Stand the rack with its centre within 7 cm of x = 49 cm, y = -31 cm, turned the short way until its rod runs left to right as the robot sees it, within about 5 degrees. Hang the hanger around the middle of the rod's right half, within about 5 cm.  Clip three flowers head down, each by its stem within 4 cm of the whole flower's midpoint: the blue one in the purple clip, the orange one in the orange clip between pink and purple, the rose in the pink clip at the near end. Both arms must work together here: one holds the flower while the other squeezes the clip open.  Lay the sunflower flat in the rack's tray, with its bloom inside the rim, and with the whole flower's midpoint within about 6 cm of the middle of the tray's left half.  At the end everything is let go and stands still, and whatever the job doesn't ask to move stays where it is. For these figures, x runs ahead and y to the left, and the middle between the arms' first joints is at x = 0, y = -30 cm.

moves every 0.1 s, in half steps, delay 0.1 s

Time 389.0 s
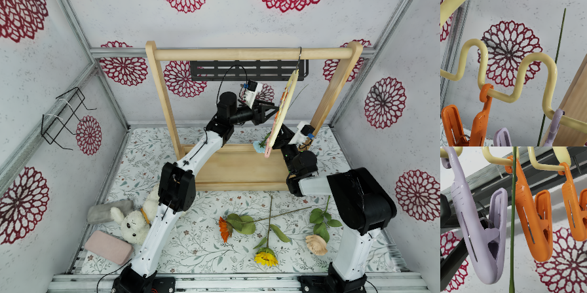C550 R559631390473462588582538542001 L553618397597491523519468407041

L429482465487506501500
L402438448481506499500
L398386416468508498500
L408354391459512497500
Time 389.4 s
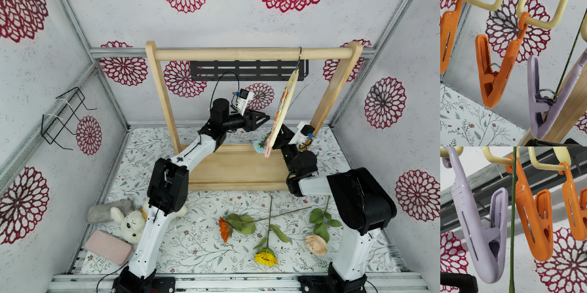C550 R559631390473462588582538542001 L543626395597499524521454414041

L434362360452518498500
L448394345445520502500
L462430337442522504500
L468448338440520505500
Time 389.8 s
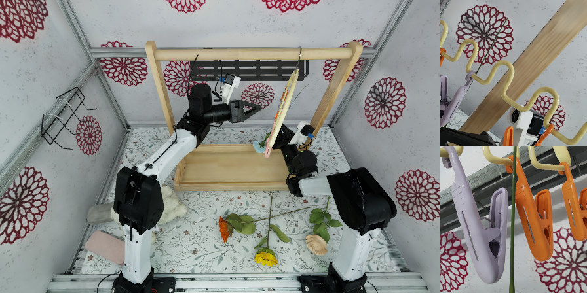C550 R559631390473462588582538542001 L530601374598501518514436424041

L469440349443518501500
L465422358446516499500
L472418382456512496500
L483424401463510496500
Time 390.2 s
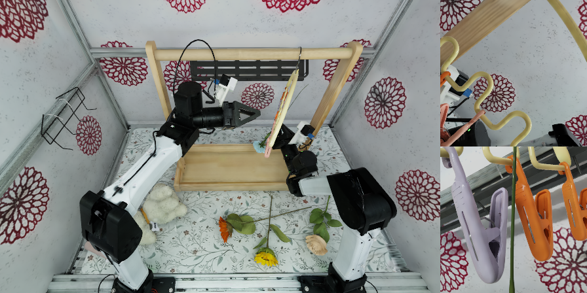C550 R559631390473462588582538542001 L526589354599502511508421440041

L501448423471510498500
L511462440479510500500
L505474458487506501500
L498478469493504500500
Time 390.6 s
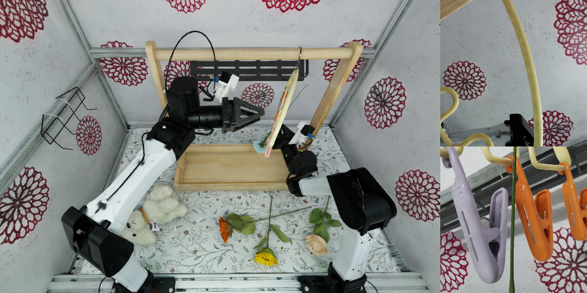C550 R559631390473462588582538542001 L527583346600502507505415448041

L494482478
L492482479
L492482479
L492482479
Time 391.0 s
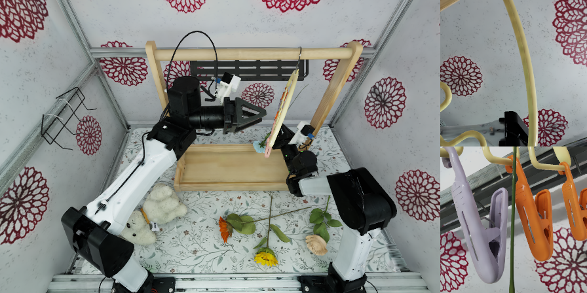C550 R559631390473462588582538542001 L528583346600502506505413451041

L493482481
L494486485
L498492492
hold
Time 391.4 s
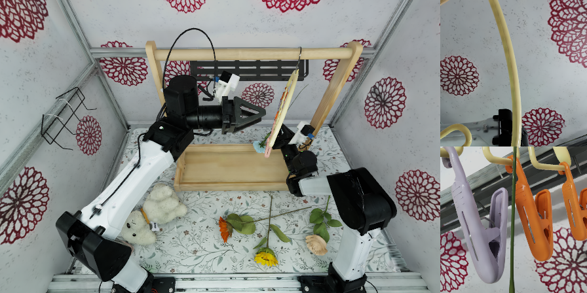C550 R559631390473462588582538542001 L527581343600501506504413450041

hold
hold
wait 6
L524502502501500502495
L547500505501500502495
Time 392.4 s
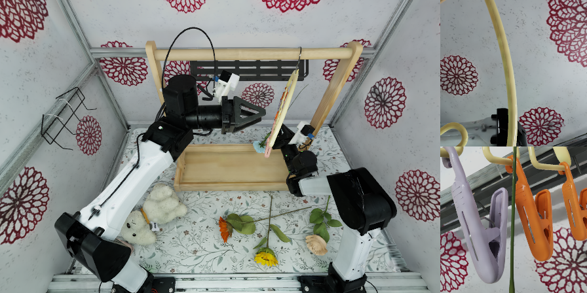C550 R559631390473462588582538542001 L527580342600501505504413450039

L566500510
L573510522
L568518532499492503500
L563518533499490503500
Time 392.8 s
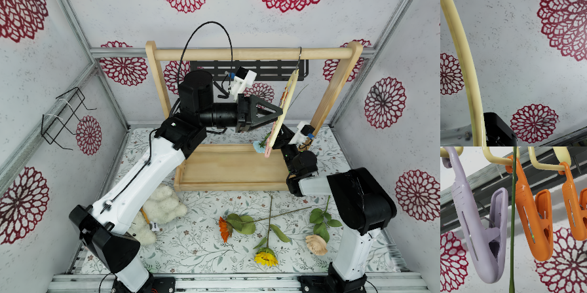C550 R559631390473462588582538542001 L539577340600501501501414449037

L541518530499490503500
L520514526499490503500
L504514523499490503500
L503512521501492502500
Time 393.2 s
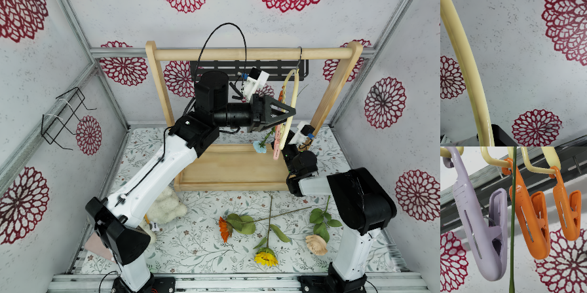C550 R559631390473462588582538542001 L543578341600501502502414449037

L502512520501492502500
L502512520501492502500
L501512518501494502500
L503510512
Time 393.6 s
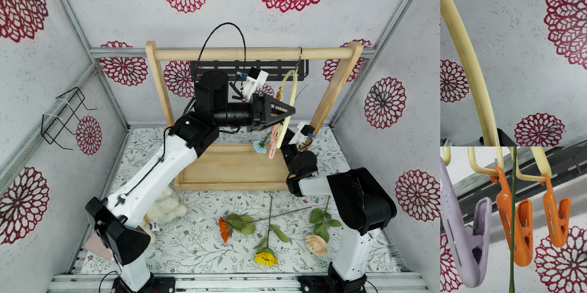C550 R559631390473462588582538542001 L543578342600501504503414448037

L503510510
L502506503
hold
hold
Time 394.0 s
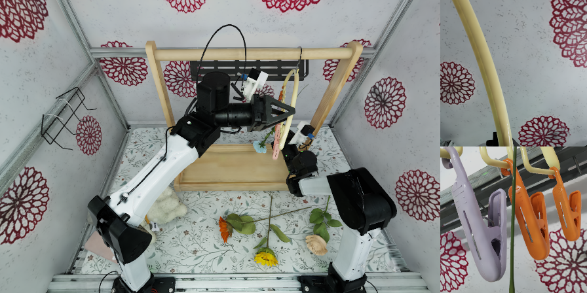C550 R559631390473462588582538542001 L544580344600502505504414449037

L499500498500500500463
L499500498500500500463
L499500498500500500485
L499498498500502500493
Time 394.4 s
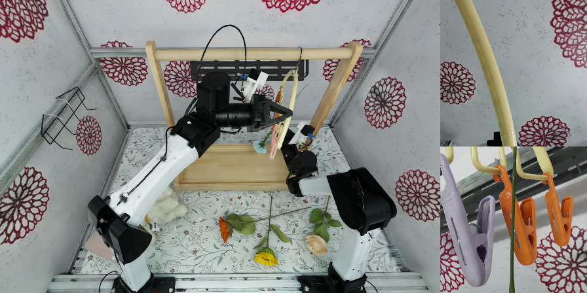C550 R559631390473462588582538542001 L544580344600502505505414449007

L499498498500502500493
L501498497500502500493
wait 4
L504492502500494500493
L507488508500488500493
L510484508500478500493
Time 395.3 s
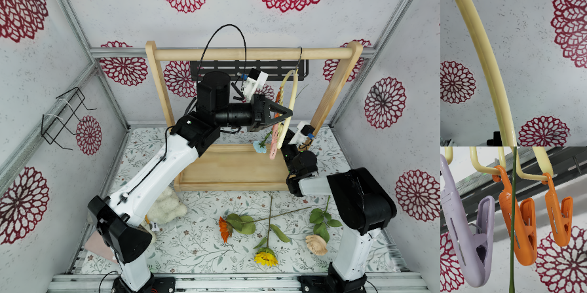C550 R559631390473462588582538542001 L544580344600503506505414449007

L513482511502468499493
L520484514503458498493
L518484515503450498493
L521482516503446498493
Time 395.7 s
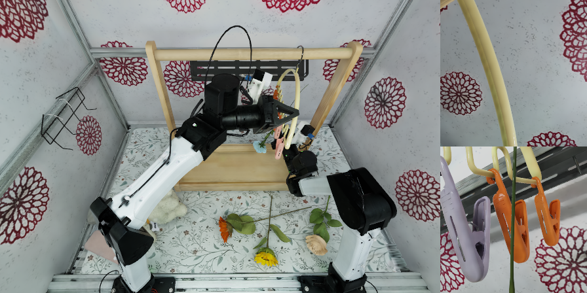C550 R559631390473462588582538542001 L549580344599504516512414451007

L520482518503442498493
L522484522503442498493
L523486524505444497493
L524488525504452495493
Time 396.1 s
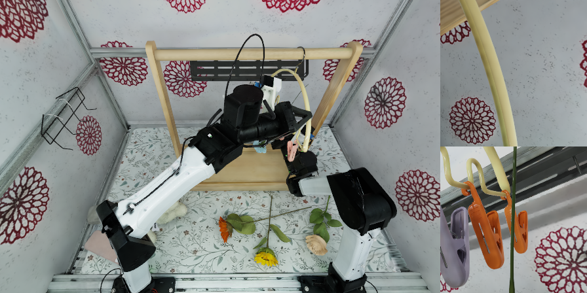C550 R559631390473462588582538542001 L557581343592506540526415455007

L525490527506458494493
L519492521506470494493
L514496515504478495493
L504496511504486495493
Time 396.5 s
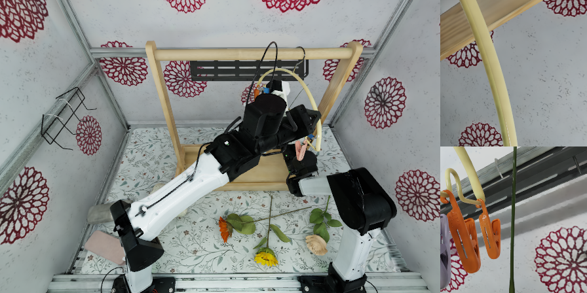C550 R559631390473462588582538542001 L562581345585506553532415457007

L500492507502490496493
L497492506502494496493
L497492506502494496493
L497492506502494496493
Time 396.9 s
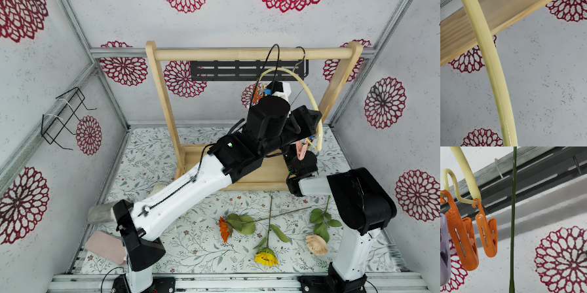C550 R559631390473462588582538542001 L562582345584505554533416458007

L499492505502494496493
L499492505502496496493
L498492504
L498492504
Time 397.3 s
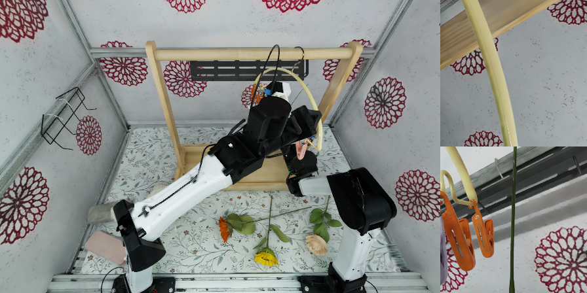C550 R559631390473462588582538542001 L562582345583505556534416458007

L498492501
L502494499
L502494499
L502494499
L500494500
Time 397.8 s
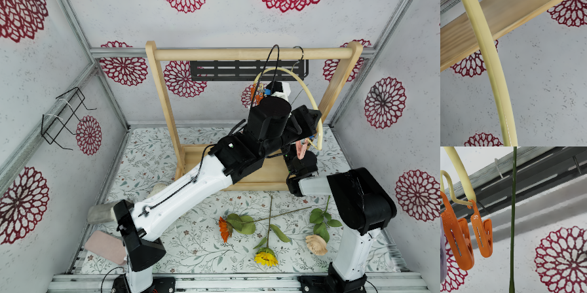C550 R559631390473462588582538542001 L562581346583505556533416458007

L501494497
L501494497
L501496497
hold
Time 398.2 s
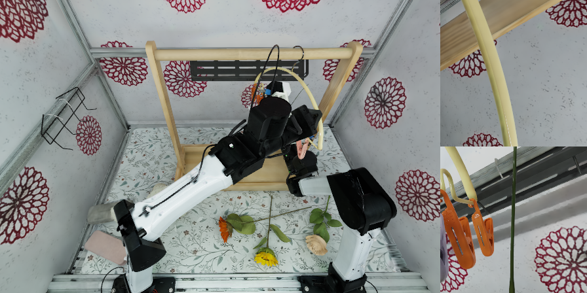C550 R559631390473462588582538542001 L562581345583504556533415458007

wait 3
L499498498497500499493
hold
L499498498495500499493
L499498498493500500493
L499498498493500500493
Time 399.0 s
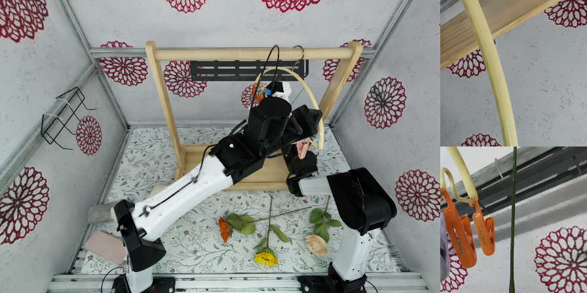C550 R559631390473462588582538542001 L562581345583504556532415458007

hold
hold
hold
hold
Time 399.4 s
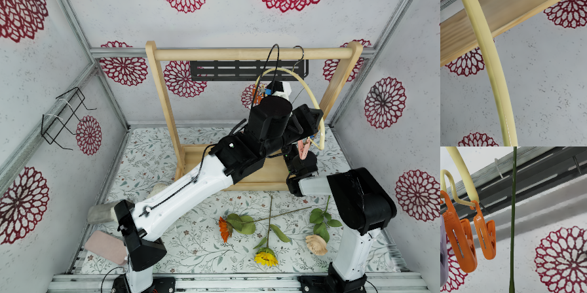C550 R559631390473462588582538542001 L562580345583504556531414460007

hold
L498504501
L501504502
L501504502
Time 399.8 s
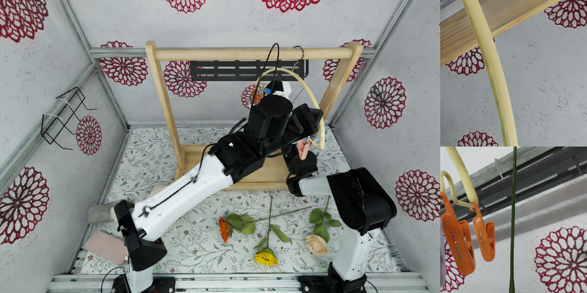C550 R559631390473462588582538542001 L562580345583505556532414460007

L501504502
hold
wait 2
L498502501500500500539
L498502501500500500539
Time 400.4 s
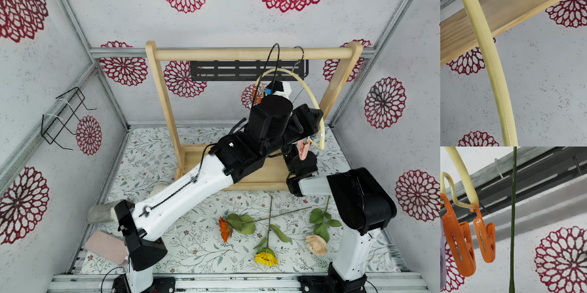C550 R559631390473462588582538542001 L562580345583505556532414460018

L500502500500500500527
L498504501
L498506501
L498506501
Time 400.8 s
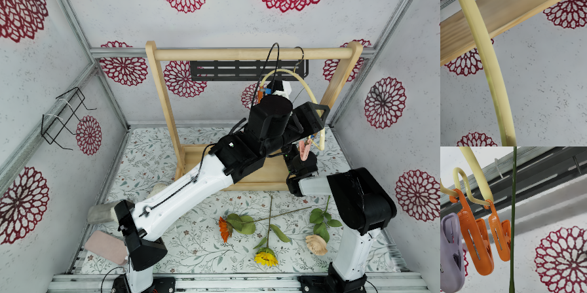C550 R559631390473462588582538542001 L562580345583504556531414460045

L500506500
L500506500
L483504494
L464502486500502500500
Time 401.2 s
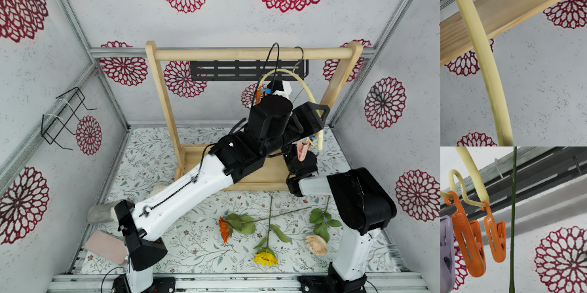C550 R559631390473462588582538542001 L562580345583504556531414460045

L441496479
L424474470504502495500
L417456461507504491500
L418456455509508492500
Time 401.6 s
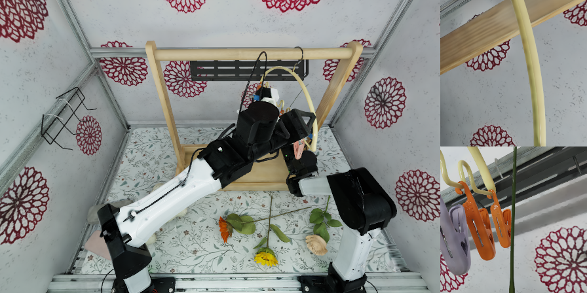C550 R559631390473462588582538542001 L552584343582508557535414462045

L433478477521514500500
L447500501531518510500
L476528542543522519500
L498548564552526525500
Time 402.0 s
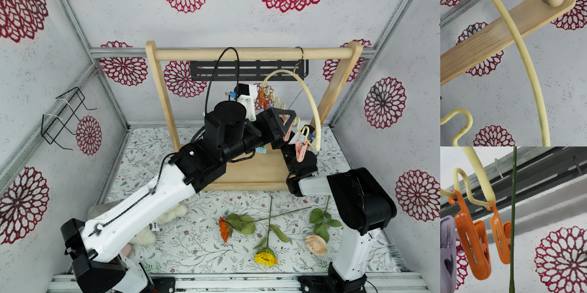C550 R559631390473462588582538542001 L541582344583504555534418454045

L509558578558530528500
L515574584560532532500
L508582585562532531500
L499580582563532528500
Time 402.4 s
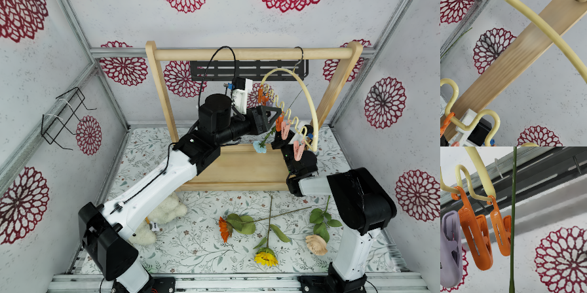C550 R559631390473462588582538542001 L539592360587504549540437433045

L489572576565532524500
L483570575567532523500
R495500496501498497500 L481568571568532521500
R490502492 L480562569567530519500
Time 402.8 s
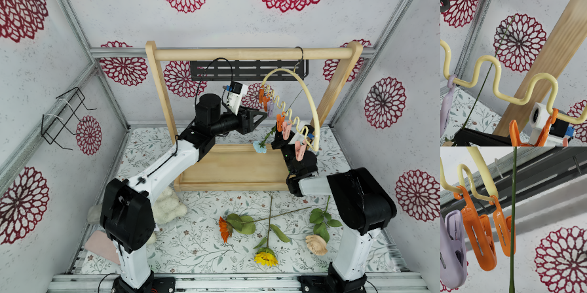C550 R559631390473462588582538542001 L534608376591505540539463416045

R486502488501498495500 L481550555559528514500
R481502483500498493500 L484540544553524511500
R484500484501498495500 L488528528539518507500
R490494487 L493520520529514506500
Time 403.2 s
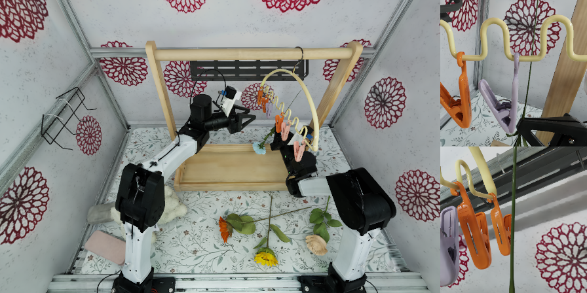C550 R557632390471464589583537542001 L529619388594504533533488406045

R497490490 L498510508518512503500
R497488490 L504502502512508500500
R497488490 L505502497505506501500
R498488492 L506502499503506501500
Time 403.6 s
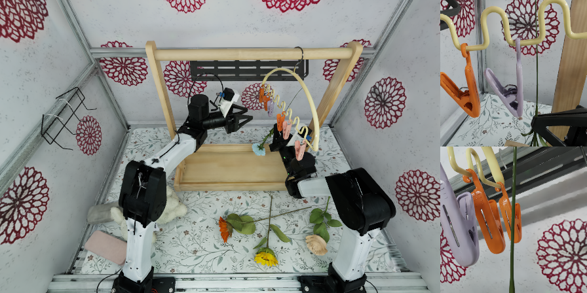C550 R557633389471464589583537542001 L528620390595502530530498405045

R497488495 L506506499
R498492497 L506506499
L504506500
L504508500
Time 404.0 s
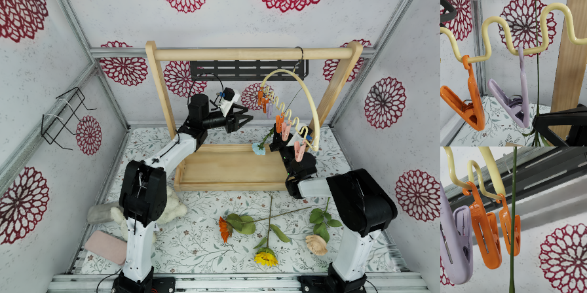C550 R556631388470463588583536543001 L528620390596502528528500404045

L503506501
L503504501
hold
hold
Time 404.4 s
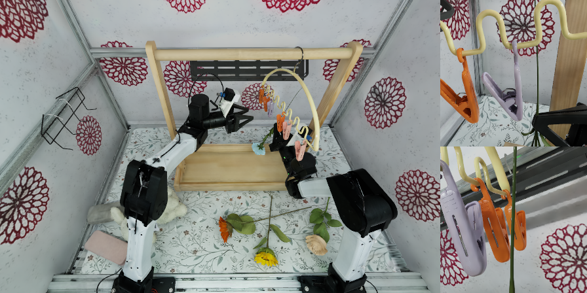C550 R556631388470463588583536543001 L528620390596502527527500404045

hold
hold
hold
hold
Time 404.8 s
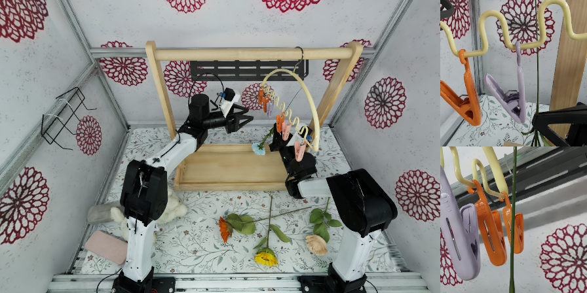C550 R556631388470463588583536543001 L528620390596502527527499404045

hold
hold
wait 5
L517508502486498496500
L534518503475498494500
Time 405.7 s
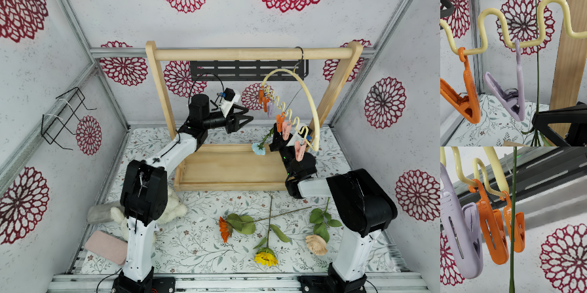C550 R556631388470463588583536543001 L528620390596502527527498404045

L546526508464498491500
L552526506462498490500
L543518507464496491500
L533506509472494491500
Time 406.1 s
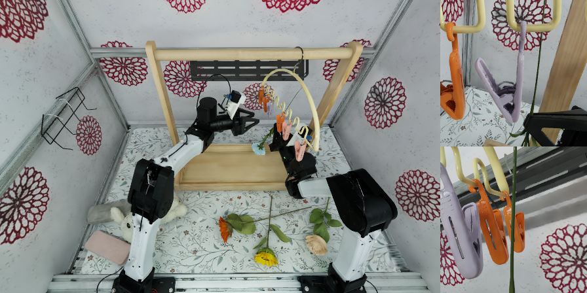C550 R556631388470463588583536543001 L535626390597504526526483405045

L524500509479494492500
L519498509484494493500
L517502509488496495500
L517500509491496496500
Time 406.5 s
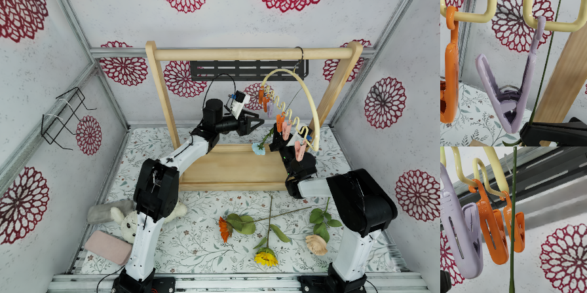C550 R556631388470463588583536543001 L539627391596504526527472408045

L517496506494496497500
L517496506
L517498506
L512500505
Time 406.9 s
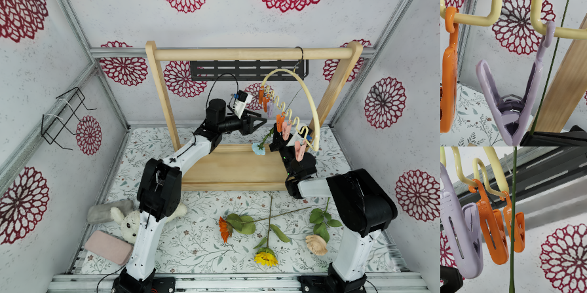C550 R556631388470463588583536543001 L542626392596503527527470408045

L507502505
L502502503
hold
hold
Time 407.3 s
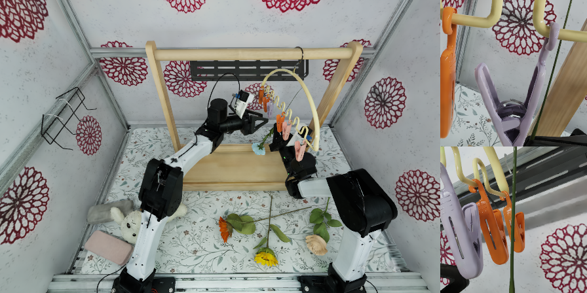C550 R556631388470463588583536543001 L543627392596504527527470409045

hold
hold
hold
hold
hold
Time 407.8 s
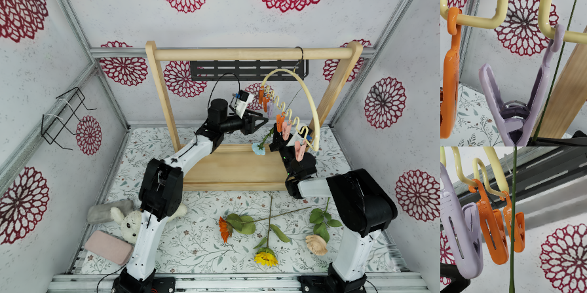C550 R556631388470463588583536543001 L543627393596504528528469409045

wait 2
L507500500
L513500502
L519500505
L520500507
L512502505
